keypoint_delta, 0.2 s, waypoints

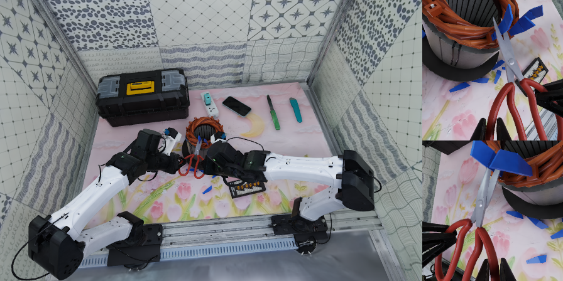R -37 754 388, -58 68 44, 80 57 19, 9. L -119 755 398, 59 71 37, 79 -41 -46, 10. Camera 930, -2 84 54, 100 2 0

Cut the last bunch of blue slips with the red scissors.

R520497475495503484480494484 L507499461495501506511494496
